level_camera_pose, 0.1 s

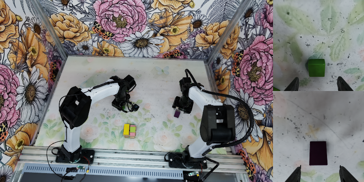R 275 844 379, 0 100 -1, 92 0 -39, 59. L -83 850 410, -1 100 0, -50 -1 -86, 58. Camera 897, 1 85 52, 100 -1 0
R569711345500600499592500461059 L479713353499600500450499414058

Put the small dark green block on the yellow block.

L478712353499600499449499414058
